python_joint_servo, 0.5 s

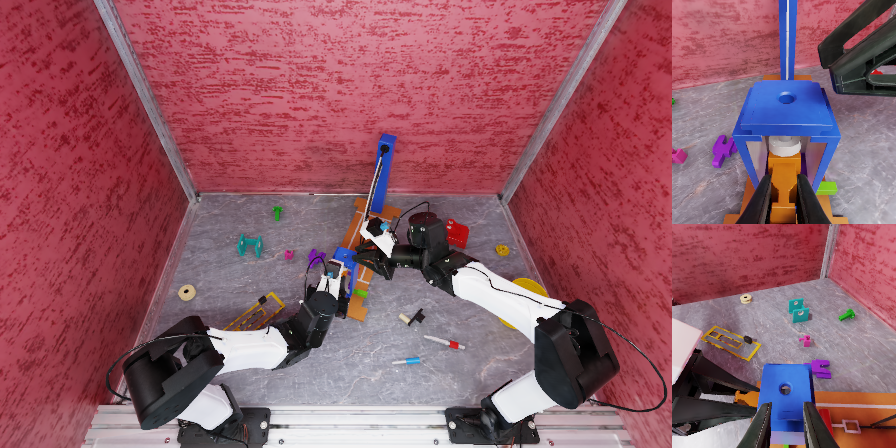R joints 29 89 59 1 -38 -18, 337 -4 216, 31 87 -39, 94 -34 0, 21. L joints -53 84 29 36 -31 -10, 304 47 148, 90 -34 -28, -35 -94 0, 15. Camera -127 61 893, 64 -1 -77, 0 -100 1
right.servo_j([0.499, 1.553, 1.038, 0.014, -0.667, -0.320])
right.gripper.move(0.021)
left.servo_j([-0.920, 1.461, 0.510, 0.623, -0.538, -0.178])
left.gripper.move(0.015)

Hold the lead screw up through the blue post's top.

right.gripper.move(0.020)
left.servo_j([-0.921, 1.427, 0.530, 0.563, -0.537, -0.175])
left.gripper.move(0.000)
